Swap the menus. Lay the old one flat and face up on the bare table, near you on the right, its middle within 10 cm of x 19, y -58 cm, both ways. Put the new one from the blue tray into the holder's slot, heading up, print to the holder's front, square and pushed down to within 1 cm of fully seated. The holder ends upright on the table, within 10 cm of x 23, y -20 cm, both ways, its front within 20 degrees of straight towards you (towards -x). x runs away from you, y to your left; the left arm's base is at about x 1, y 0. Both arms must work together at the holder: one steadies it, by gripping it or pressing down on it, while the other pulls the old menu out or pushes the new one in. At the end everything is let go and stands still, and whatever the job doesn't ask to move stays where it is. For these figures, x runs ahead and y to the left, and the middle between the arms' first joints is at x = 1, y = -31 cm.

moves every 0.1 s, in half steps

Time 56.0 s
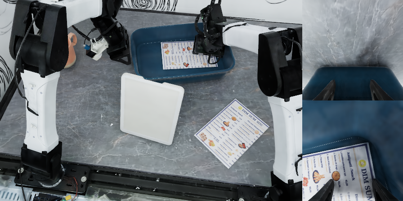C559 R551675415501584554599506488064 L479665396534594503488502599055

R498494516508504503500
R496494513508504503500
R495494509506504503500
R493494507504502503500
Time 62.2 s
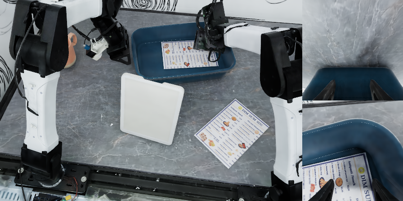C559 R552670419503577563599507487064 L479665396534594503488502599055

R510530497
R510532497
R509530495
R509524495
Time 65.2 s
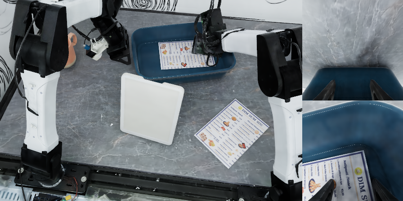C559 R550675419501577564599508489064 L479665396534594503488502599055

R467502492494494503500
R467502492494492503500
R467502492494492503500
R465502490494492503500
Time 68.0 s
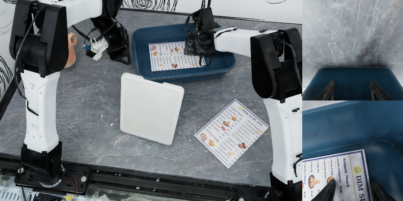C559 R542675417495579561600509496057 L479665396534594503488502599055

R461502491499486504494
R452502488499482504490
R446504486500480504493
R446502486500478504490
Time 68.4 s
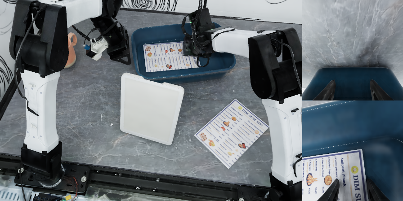C559 R538675416491579561599511500047 L479665396534594503488502599055

R448504488500478504493
R455502491500480504492
R459500493500482504495
R463494494500486504500
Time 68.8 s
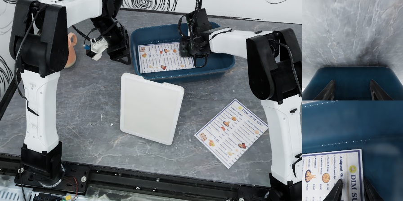C559 R533675415486579559599512507036 L479665396534594503488502599055

R463488494500488504500
R465476496501488506500
R468464498503490508500
R470448500505492507500
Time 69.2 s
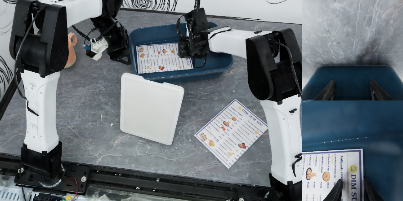C559 R532675414484581557599513509036 L479665396534594503488502599055

R470430504507494509500
R464412504509494511500
R461394507516494514500
R455378508518496518500
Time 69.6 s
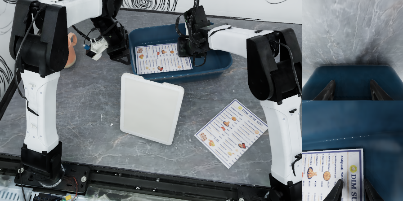C559 R531673412484582555599514509036 L479665396533594503488501599055

R451366508523498519500
R443356509523498523500
R434354508523496525500
R426352507524496533494 L504500500
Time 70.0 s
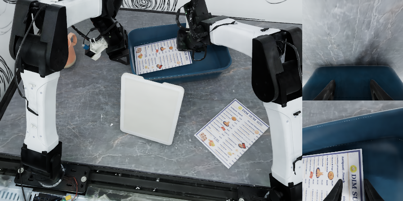C559 R529664413482580557598518506035 L478666396532595503488501599055

R432372506522494532494 L506498499
R424372503523494538500 L510498499
R413370501522494548493 L510498499
R417382500521492544493 L510498499
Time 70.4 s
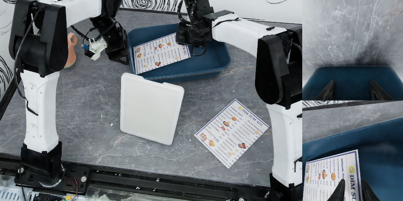C559 R527657413479577560597525501027 L478666396532595503487501599055

R407374499524490551500 L510498499
R401376494523488560491 L510498499
R415382494522494564492 L506498499
R446396501520500550495
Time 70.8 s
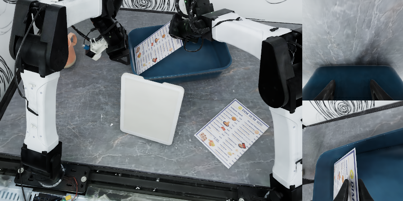C559 R517648412462567563588546504017 L479666396533594503488501599055

R460420501517498536500
R470436502515498522500
R476442499514496516500
R478446499514496512500
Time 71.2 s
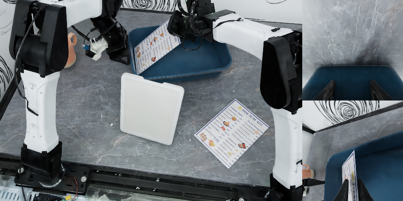C559 R515645413457563565584554504017 L479666396533594503488501599055

R480448498513494510500
R482452498513496508500
R488460499511498505500
R496472502508500503500
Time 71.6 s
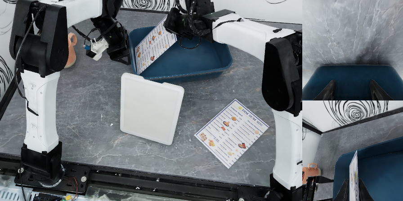C559 R511640412452558566582557509017 L480665396534594502488502599055

R507484505
R513494506 L492502501
R513498506 L492502501
R509498505 L492502501
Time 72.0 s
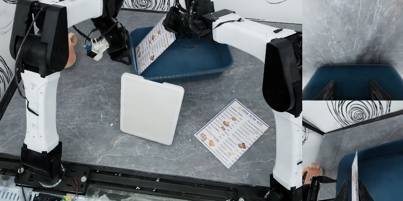C559 R511639412452557566581557510017 L480665395535594502489502599055

R507498505 L492500503
R506498503 L492500501
R506498503 L492500503
R506498503 L492500501
R504498503 L494500501
R504498501 L496500500
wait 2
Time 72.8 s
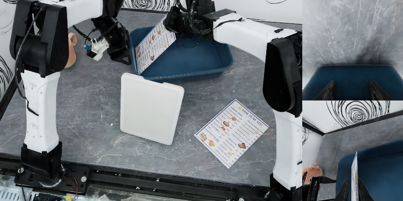C559 R511639412452557567581557509017 L480666395534594502489502599055

hold
hold
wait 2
R500508500500500498492
R500516500500500498492
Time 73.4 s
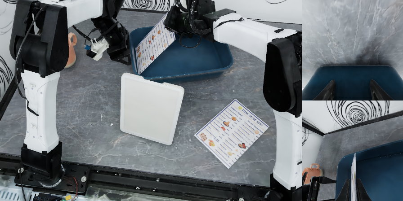C559 R512639412452557567581557509010 L480666395534594502489502599055

R500516500500500500488
R502514500500498500492
R500512500
R502514500
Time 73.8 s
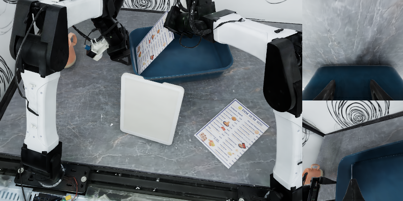C559 R512639413452556568581558510000 L480666395534594502489502599055

R502514498
R502514498
R514498498
R524482501 L500500500502502500500
R523454493500492496500 L487494492500504498500
R514428486501484496500 L474490485
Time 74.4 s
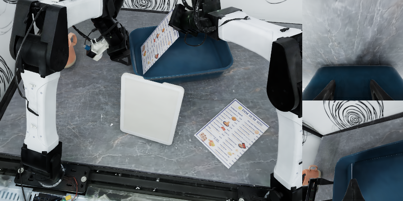C559 R516637413454558567582556508000 L479666395534594502490502599055

R498404480504478498500 L465486478498504496500
R484392472508470499500 L458480467495504495500
R481400462508466499500 L460478455493506491500
R482412456506462497500 L467478442488510487500
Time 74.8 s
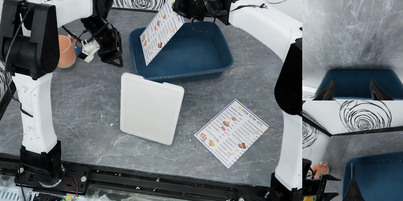C559 R516622411448554566581555519000 L473664391534594501490503599055

R485446464502470498500 L482484454490510487500
R483448460502468498500 L491484443488512485500
R478446452504464498500 L495486426484516482500
R476438451506462499500 L496484416481518480500
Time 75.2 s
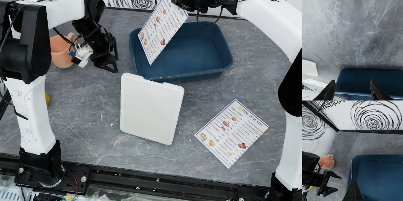C559 R515613407440554560579553531000 L470662383538592494495509600055

R475424443510458501500 L495478412481518478500
R476420434512456501500 L497476408481518476500
R478430438512460501500 L500478415481518478500
R478434432512458501500 L502478415481518478500
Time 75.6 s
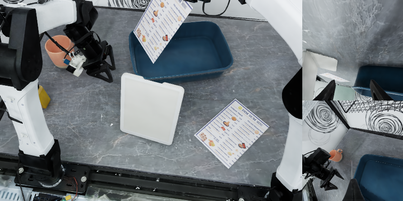C559 R512601399430550551571550549000 L468658369545587482506518598055

R479436426512456501500 L501480413481518476500
R480444432510460501500 L500484417481516478500
R481442426512458503500 L502480417479516478500
R480440420514458502500 L504480419479516478500
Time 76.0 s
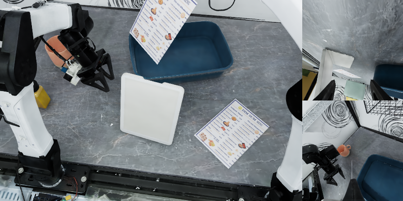C559 R510593392423547543563547562000 L468657359549582473515523596055

R482444422513460504500 L505482423481514478500
R482440418515458504500 L505484427481510480500
R480442416515458506500 L506486437484506482500
R480448418513460504500 L507490445484504484500
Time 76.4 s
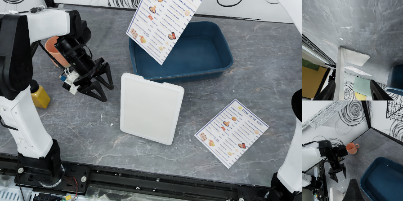C559 R509584383416543534552541575000 L468656349553577464523528593055

R484464433509468505500 L507490459486502488500
R485470441507472505500 L508490467489502491495
R483478446505474505500 L510490471491500493495
R483480448504476503500 L512490468491500493500
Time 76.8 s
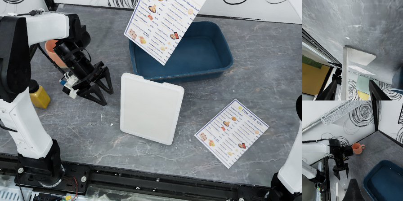C559 R509579376413540528543537582000 L468655345554574461526530592051

R482482452502478504500 L512492470491500493500
R482486454502478504500 L513492474491500495500
R483484458500480504500 L511494478491500495500
R485484462501482506500 L511494478491500495500
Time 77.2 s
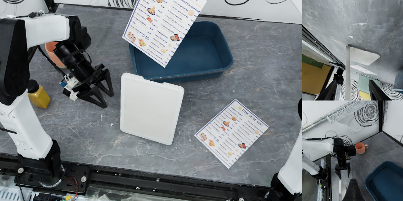C559 R508577372411539523538535586000 L469655343554574460527530592051

R485482462501482506500 L511494478491498495500
R485482462503482506500 L511494478491500495500
R486488465500484504500 L512494480491498495500
R484494472498486502500 L510494485491498495500
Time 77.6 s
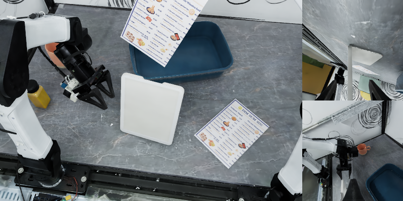C559 R508575369410537522534533588000 L469655342554573459528530591051

R487498475496488502500 L508494487491498495500
R487498477496488502500 L509494489492498497500
R487496479496490502500 L507494489492498497500
R488496481496490502500 L507494489492498497500
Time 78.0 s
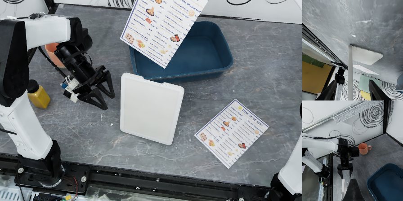C559 R508575368409537520533533589000 L470655341555573459528530591051

R488496485496492502500 L505496489492498497500
R493498491496494502500 L505496489494498497500
R496506499 L503498492
R496510502 L501500494
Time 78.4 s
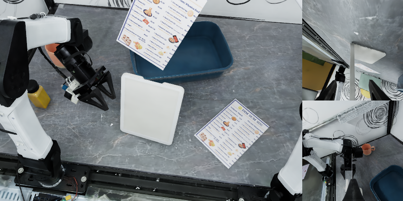C559 R507573366408536516529534590000 L470654340556571458528532591051

R497510506
R499510506
R499510506
R499510506
R499510506
R499508506
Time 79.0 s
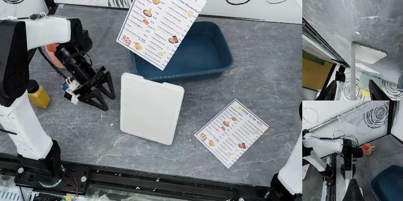C559 R507573366408536516529534589000 L470654340556571457528533590051

R499506506
R499504504
hold
hold
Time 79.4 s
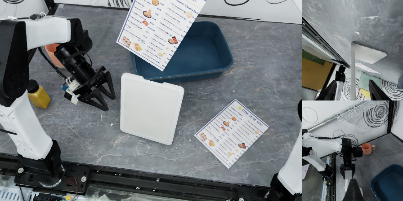C559 R506575367408536516529535589000 L470654340556571457528533590051

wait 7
L503504508502496502500
L506506515504494500500
L521510509504494500495
L536516500506496497495
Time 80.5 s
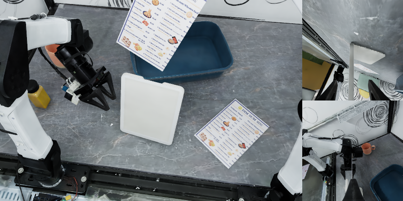C559 R506574367408536516529535589000 L471655340556571458526534591048

L547518486504500498493
L547514486505500495495
L536504500507498495500
L533502504507496495500
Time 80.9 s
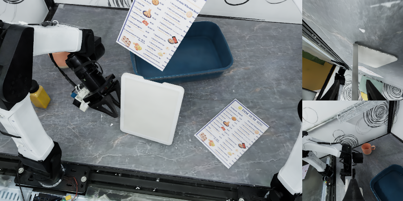C559 R506574367408536516529535589000 L477658336555571456527535590042

L529502505505496495500
L526502501505498495500
L524500501505498495500
L523498503505498495500
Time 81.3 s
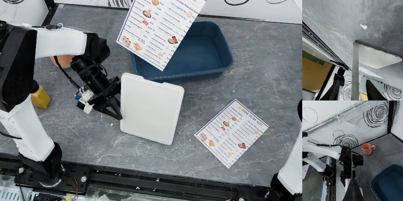C559 R506574367408536516529535589000 L480659334555571455527536590042

L522496501505500495500
L522496501505500495490
L520496500505500495490
L516496502505500493485
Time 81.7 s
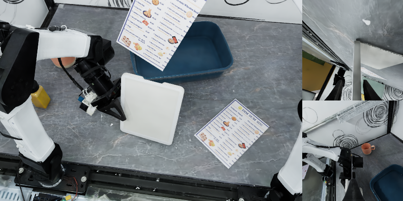C559 R506574367408536516529535589000 L482660333554571455527536589031

L513494504505500493490
L511494507507500493483
L509494507505500495488
L509494507505500495483
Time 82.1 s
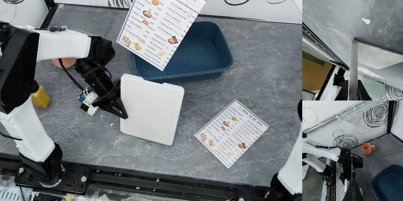C559 R506574367408536516529535589000 L483660333555571455527535589014

L507492505505500495487
L507492505505500495488
L506494503503500496488
L504494501
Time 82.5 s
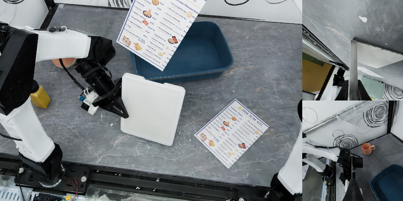C559 R506574367408536516529535589000 L483660334555571457528533590013

L504494501
L502494502
L502494502
L504494501
L502494502
L502494502
L502496502
L504496500
L504496500
L504496500
L502496502
L502496502
hold
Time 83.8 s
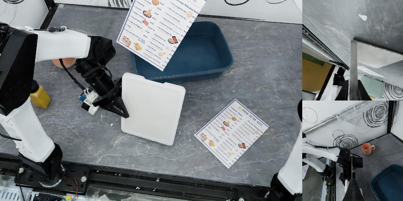C559 R506574367408536516529535589000 L483659334556571457528533590013

hold
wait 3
R500494504504502501500
R499490508506502503500
R496494497506504503500
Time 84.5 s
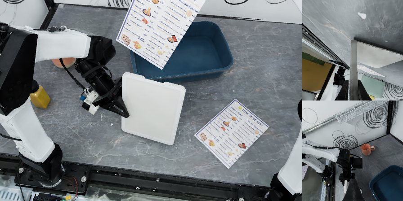C559 R506574367408535517530534589000 L484659334556571457528533590013

R494500483
R494510468500502500500
R494510465498502500500
R494510470
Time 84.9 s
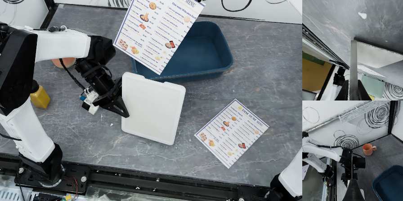C559 R505574362408535517529534589000 L484659334556571457528533590013

R495510474
R493506477
R493506479
R491502477
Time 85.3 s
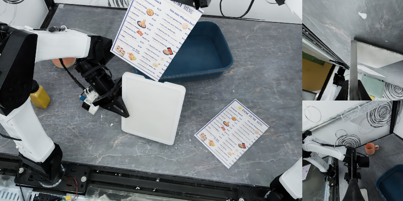C559 R504574358408535517530534589000 L484659334556571457528533590013

R491500477502502502500
R494508481
R496516482
R496530484494498499500
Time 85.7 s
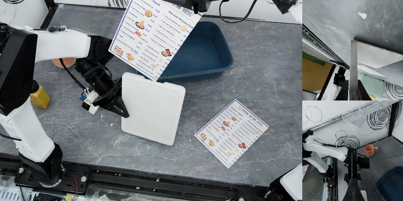C559 R503573355408533520530530590000 L483659334556571457529532590013

R496544484489494495500
R508550481485494494500
R519550477485492492500
R533542474485492492500
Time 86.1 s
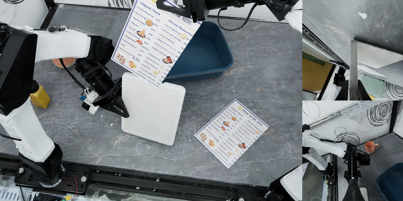C559 R503578354409536519531531590000 L483659334556571457529532590013

R539534471485492492500
R541530471485494492500
R531528472485492494500
R525524477487492494500
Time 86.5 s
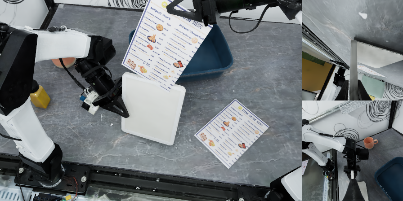C559 R509580352410540518532532589000 L483659334556571457528533590013

R524522481487492494500
R522518483487492494500
R515504490489492493500
R506498499493492495500
